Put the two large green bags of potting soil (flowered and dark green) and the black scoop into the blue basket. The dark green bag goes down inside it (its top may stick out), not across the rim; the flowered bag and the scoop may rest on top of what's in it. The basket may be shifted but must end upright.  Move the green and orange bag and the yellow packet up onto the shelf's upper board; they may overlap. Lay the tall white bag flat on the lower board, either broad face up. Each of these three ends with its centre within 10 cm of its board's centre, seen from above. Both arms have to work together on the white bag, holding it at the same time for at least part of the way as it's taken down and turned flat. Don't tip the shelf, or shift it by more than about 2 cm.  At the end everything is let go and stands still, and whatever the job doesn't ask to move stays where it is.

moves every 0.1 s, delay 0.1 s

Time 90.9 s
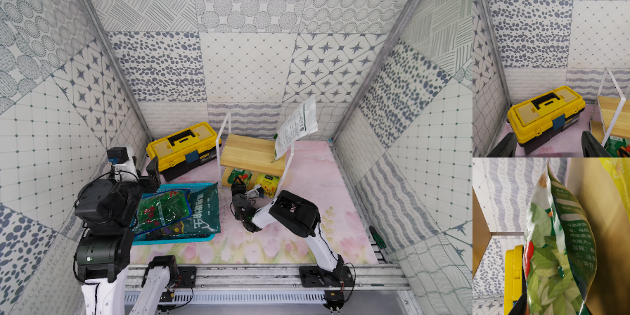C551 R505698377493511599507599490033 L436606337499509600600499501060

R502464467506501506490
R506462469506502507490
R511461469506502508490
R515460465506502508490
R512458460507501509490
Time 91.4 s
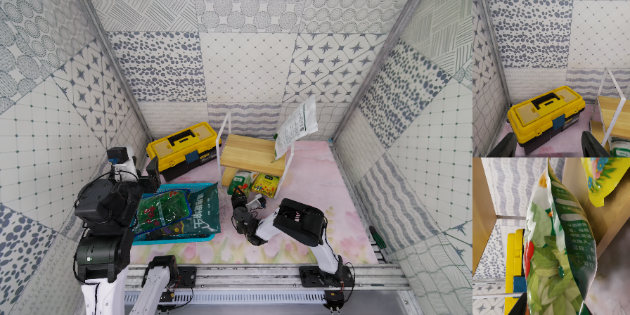C551 R504698364488512599512599489033 L436606337499509600600499501060

R511456459507501511490
R512455459507501512490
R513455458506501512490
R512456459506501513490
R511460464505501512490
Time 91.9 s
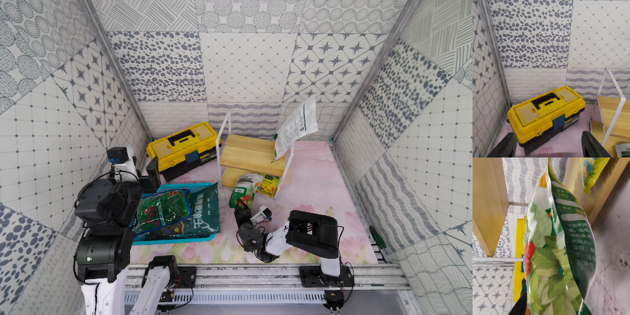C551 R507693345480511597514599492033 L436606337499509600600499501060

R509461464505500512490
R507461463504499510490
R506462466504499510490
R501453469504499509490
R497448472505500507490
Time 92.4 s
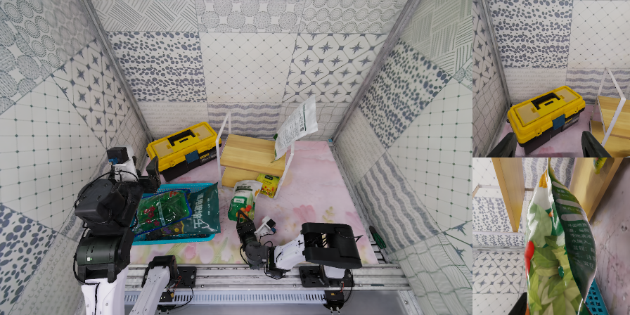C551 R506685329471507596510599495033 L436606337499509600600499501060

R494440481506501506490
R490434489506502505490
R488426499507503505490
R488422504507502504490
R490423505507501502490
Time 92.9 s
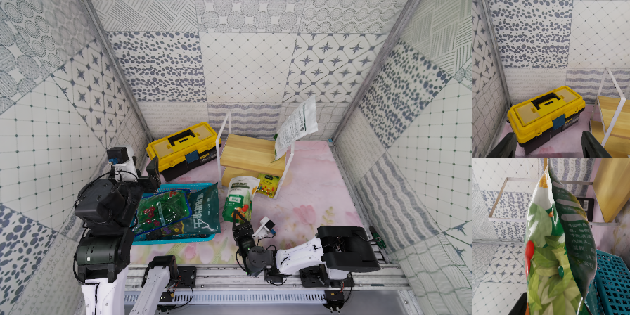C551 R502667323471500596506600502033 L436606337499509600600499501060

R492425506507500501490
R494432505507500501490
R496438505507499501490
R498454502506498501490
R500465500504498501490
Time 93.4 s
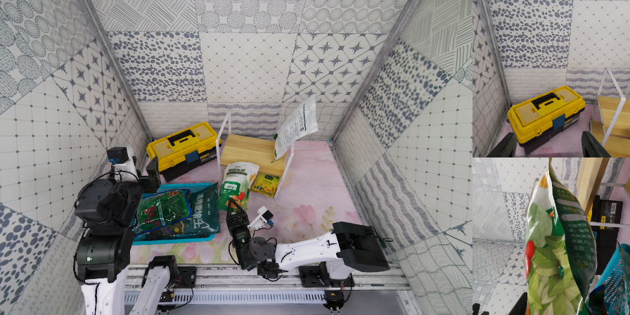C551 R498649325473495596506600507033 L436606337499509600600499501060

R501471499504497503490
R500472500503497504490
R501471499503497506490
R501471499503497507490
R501473499502497507490
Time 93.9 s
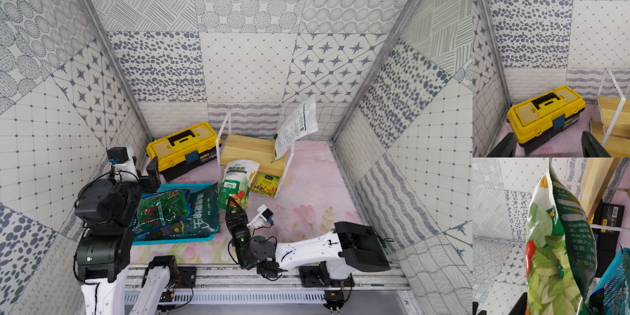C551 R498647325473494596510599509033 L436606337499509600600499501060

R500479499502497506490
R498489499501497503490
R496498499
R496503500
R497504500
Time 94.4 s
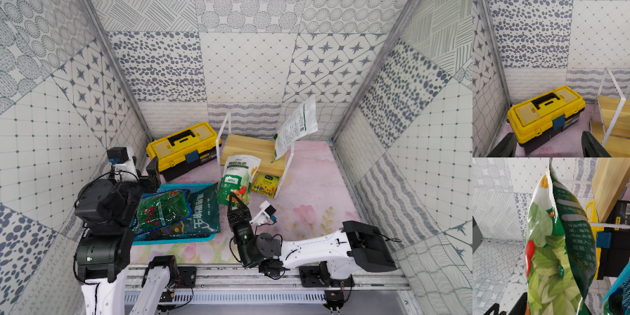C551 R498640325472491596503599511033 L436606337499509600600499501060

R497504500
R498503500
R499503500
R500502500
hold
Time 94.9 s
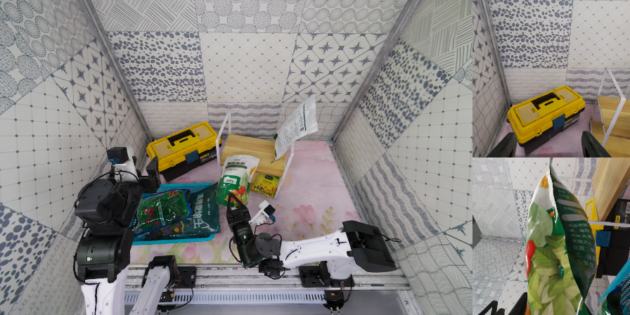C551 R498640325471491595505599511033 L436606337499509600600499501060

hold
hold
hold
R494509507498496496490
R489518515495491492490
R492513527495491493490
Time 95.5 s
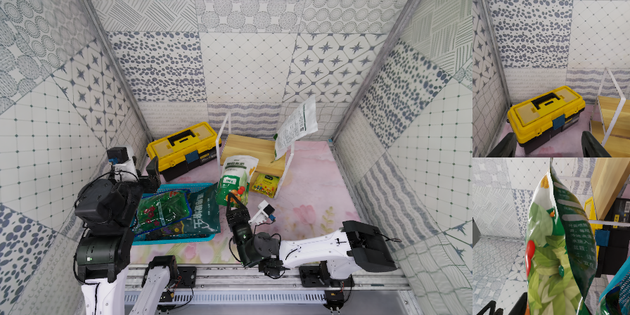C551 R497642326469492595506599510033 L436606337499509600600499501060

R499502535495492497490
R505493539495495501490
R508487540496498505490
R508484531498499506490
R509485531499501507490
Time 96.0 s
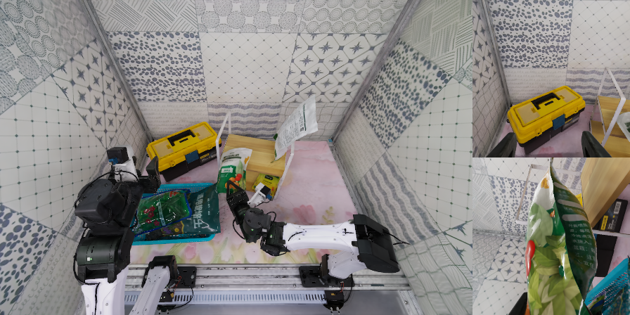C551 R496647342462502592515599504033 L436606337499509600600499501060

R511484534500502507490
R512482531501503508490
R513481536501504508490
R512483539501504508490
R508483531501504508490
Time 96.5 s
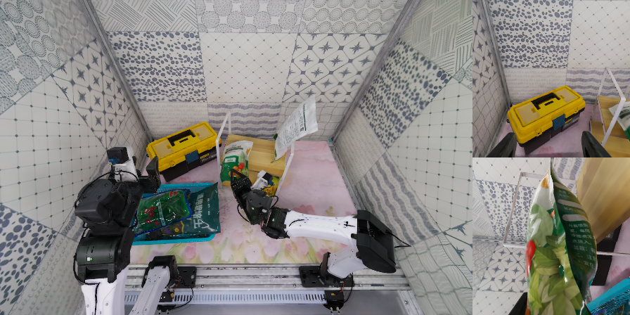C551 R499647353460506592515599501032 L436606337499509600600499501060

R509486533501506508490
R511487535501508508490
R512486535502508508490
R513486536502510509490
R514487534502511510490
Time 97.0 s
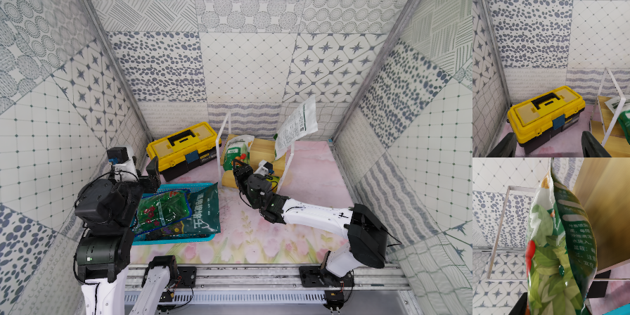C551 R502650368462511592515599495032 L436606337499509600600499501060

R510484525503510510490
R503484518503508510490
R497485514503507511490
R494485512505507511490
R495488510505507510490
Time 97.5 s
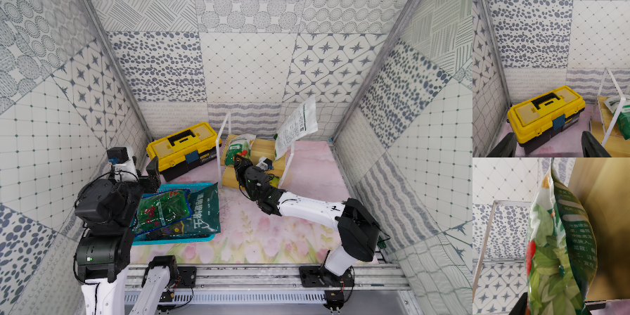C551 R502653375465514593513599490032 L436606337499509600600499501060

R500488508505507509490
R503491506505507508490
R504494505505507506490
R504497505504507506490
R505499505504507505490
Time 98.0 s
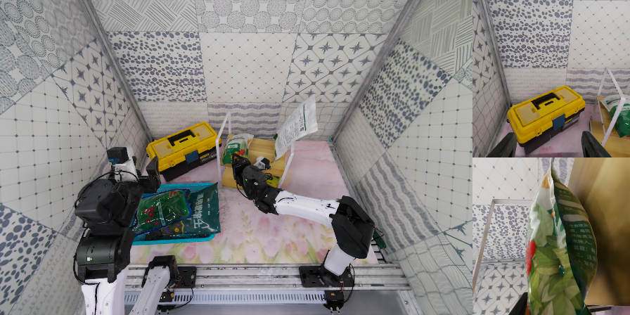C551 R500653377465513593510599490032 L436606337499509600600499501060

R505502504503507504490
R506504504503507503490
R506504503503507503490
R507504503503507503490
R507504503502507503490
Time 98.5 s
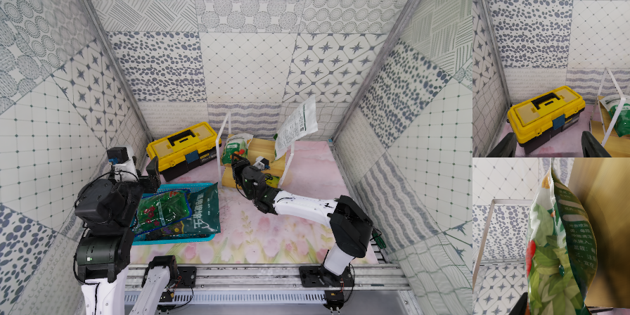C551 R500653377465512593509599491032 L436606337499509600600499501060

R507504503502507503490
R507503503502507503490
R506504503502507503490
R507503502502507502490
R507502502502506501490
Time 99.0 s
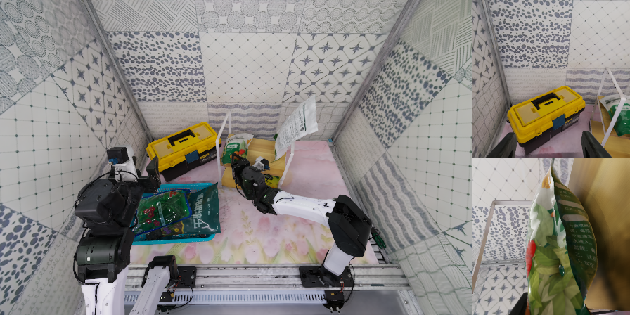C551 R500654377466511593507599491032 L436606337499509600600499501060

R507501501501505501490
R506500502501504500490
R505500502500503500490
R503500501
hold
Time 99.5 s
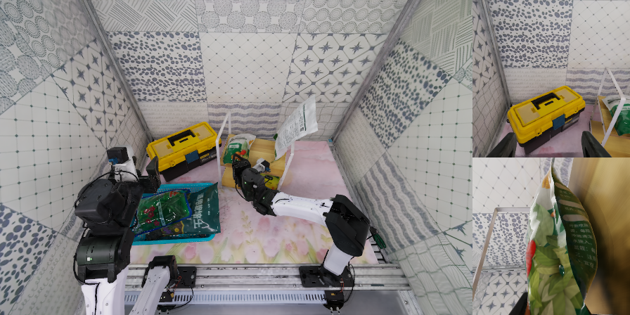C551 R501654378470509595505600492032 L436606337499509600600499501060

hold
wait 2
R499499500500499499529
R499499500500499499529
R499500500500499499526
R499504499
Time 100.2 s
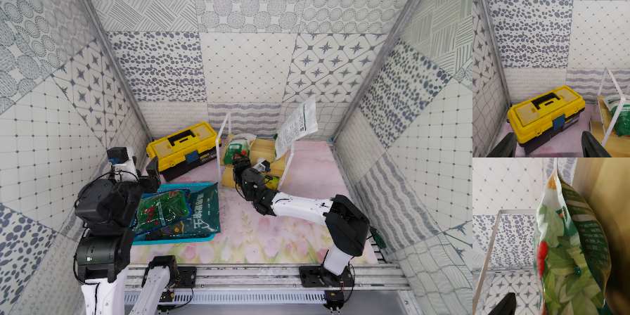C551 R502653378471507595504600494059 L436606337499509600600499501060

R499504499
R499504499
R499504499
R500504496
R501503493
R504502483
R507502474
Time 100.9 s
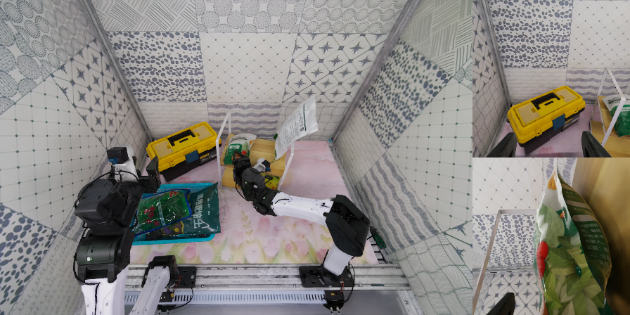C551 R502653378471508595505600493061 L436606337499509600600499501060

R509504467500499495500
R510508467500500492500
R509516473501501485500
R508523477502501479500
R507530482503501474500
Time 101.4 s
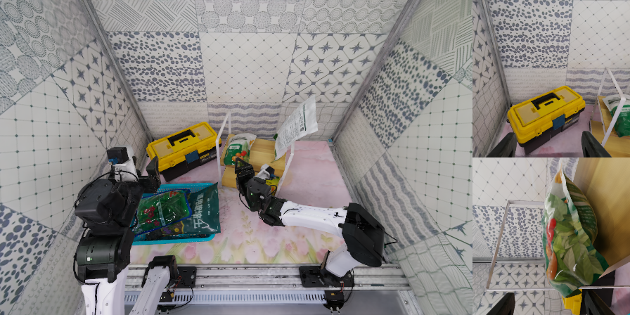C551 R504652366468508595511599496061 L436606337499509600600499501060

R508532485503500471500
R509529487504500471500
R509526488504500471500
R510526488504500472500
R511526489504500472500
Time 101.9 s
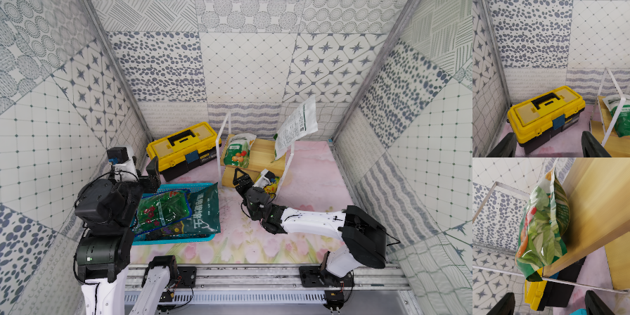C551 R506661361471513595543590501061 L436606337499509600600499501060

R513528491504500471500
R513527492504500471500
R513526492504500471500
R513526492504500472500
R514527493504500472500
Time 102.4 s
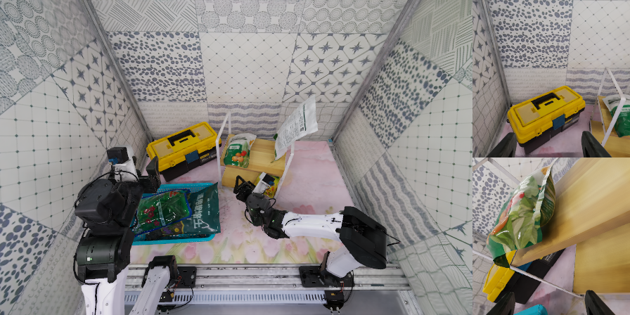C551 R510668359474517595570571506061 L436606337499509600600499501060

R515528494503500472500
R515528494503500471500
R516529495503500471500
R516530495502500471500
R517531495502500470500
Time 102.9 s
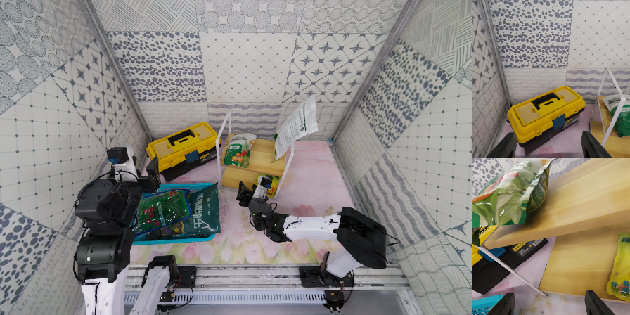C551 R515675358479519596588546510061 L436606337499509600600499501060

R517531495502500470500
R518533495501500470500
R518533495501501470500
R518533495501501470500
R519532495501501470500
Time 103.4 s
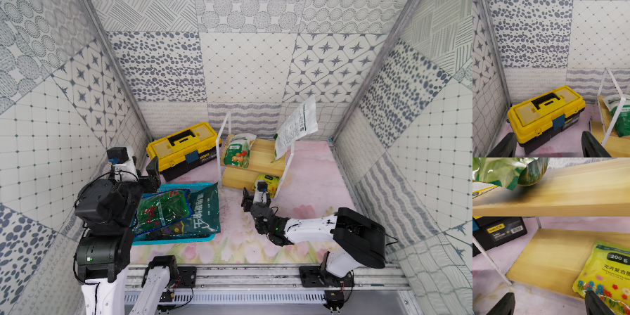C551 R520681356484522596598515513061 L436606337499509600600499501060

R520531494501501470500
R520529494501500470500
R520528494501500470500
R520528494500500470500
R521528494500501470500
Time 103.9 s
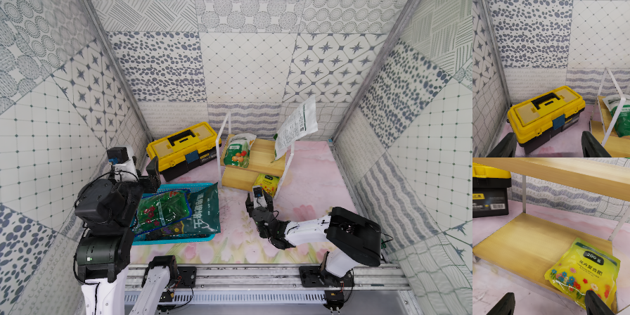C551 R526688355490523597597481515061 L436606337499509600600499501060

R521527493500501471500
R522527493500501471500
R522526493500501471500
R522524492500501470500
R522523492500501471500
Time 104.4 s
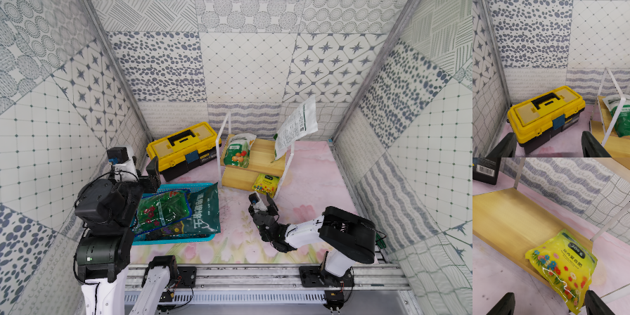C551 R531694353496524597585450516061 L436606337499509600600499501060

R522522492500501472500
R518519493499501478500
R516517493499501481500
R514514494499501484500
R515516493499501484500
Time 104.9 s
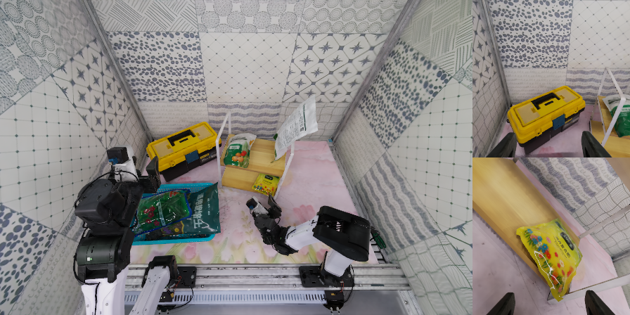C551 R536698352502524597569429516061 L436606337499509600600499501060

R514516493499501484500
R515517493499501485500
R514516493499501485500
R513514493499501487500
R511512494499501491500
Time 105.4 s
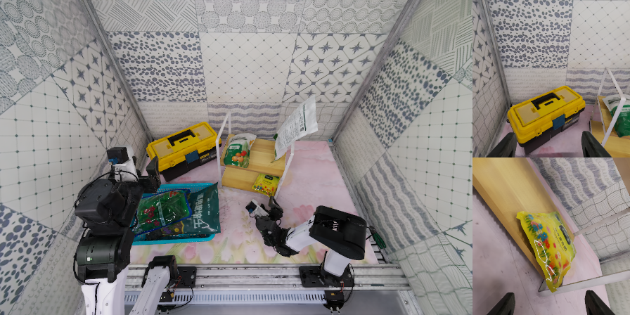C551 R539700351505523597557420516061 L436606337499509600600499501060

R509511495499502494500
R508511495499502496500
R507511495499502496500
R507511495499501496500
R506509495499501497500
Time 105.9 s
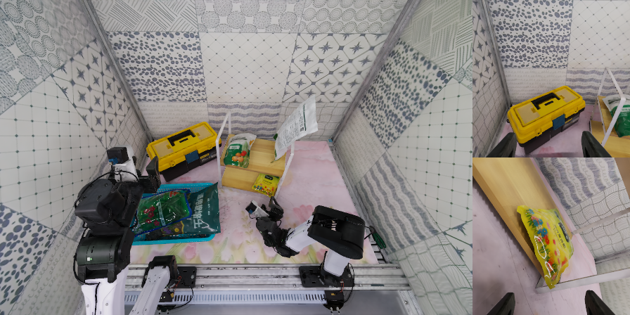C551 R540701351507523597553417516061 L436606337499509600600499501060

R505505497
R502501499
hold
hold
hold
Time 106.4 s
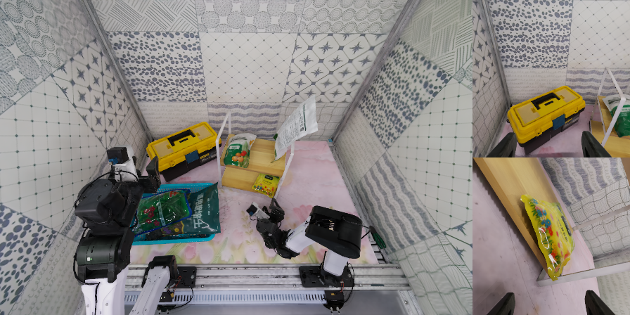C551 R542703350508523597551416516061 L436606337499509600600499501060

hold
R500501502499499497490
R500501504499498492490
R500502508499497486494
R500503512498495481500
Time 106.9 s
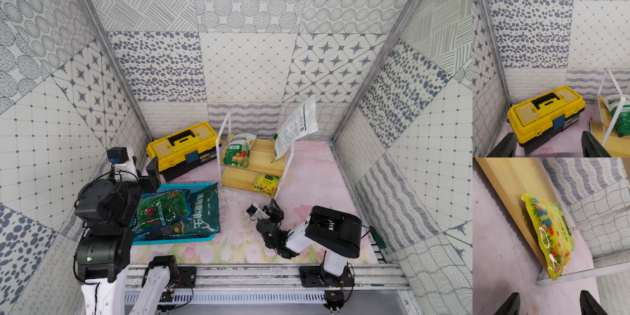C551 R542703350508523597550415516052 L436606337499509600600499501060

R500502515498494478500
R498500517498493477500
R496499517498492476500
R494499518498492476500
R493498518498492479500
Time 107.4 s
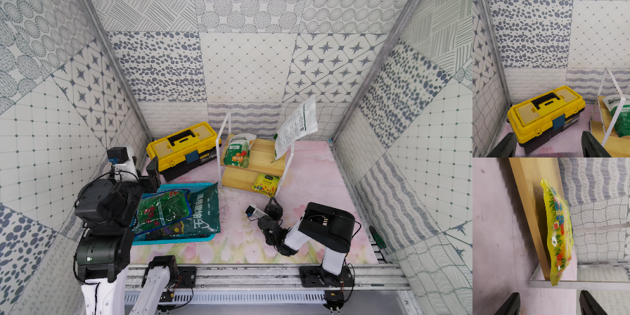C551 R544705353510524597526406520052 L436606337499509600600499501060

R493498519499493483500
R493498518499494488500
R494499518499495492500
R494498514500495496500
R494498514500496498500
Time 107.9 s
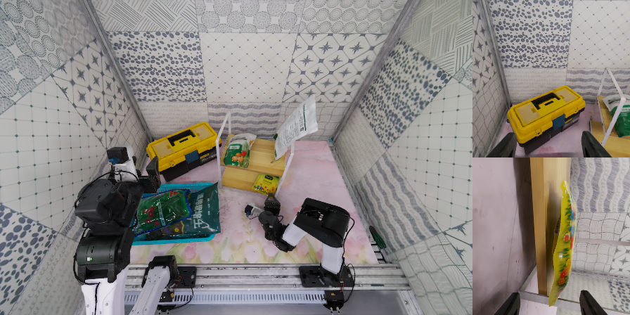C551 R544706359510524597504403523052 L436606337499509600600499501060

R494499513500496499500
R494499513
R494498513
R494498513
R494498511
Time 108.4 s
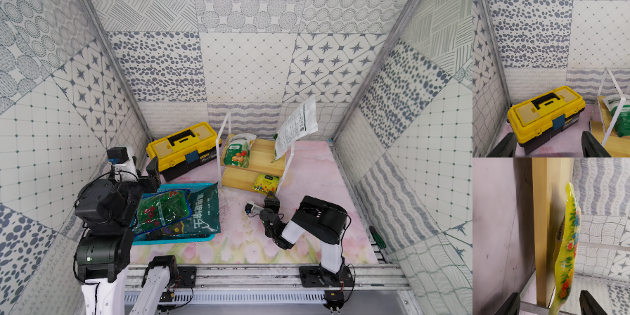C551 R544707361510524597502403524052 L436606337499509600600499501060

R494498509
R494498507
R495497507
R495497507
R495497506
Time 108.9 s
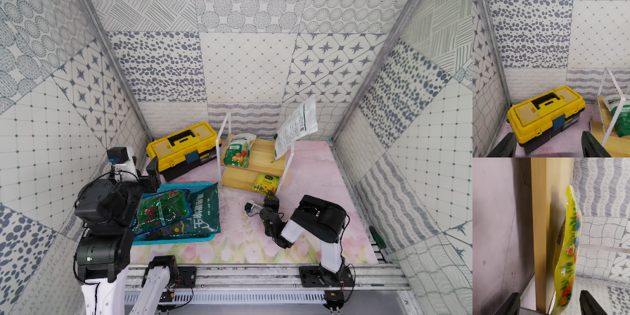C551 R544707363509524597502403524052 L436606337499509600600499501060

R496497505
R497499503
hold
hold
hold
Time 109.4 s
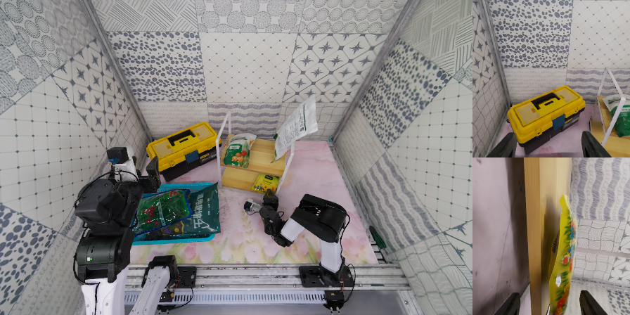C551 R542707364507524597502403524052 L436606337499509600600499501060

hold
hold
R501500500500501500460
R501500500500501500460
R501500499500501500467
R501501499500501500482
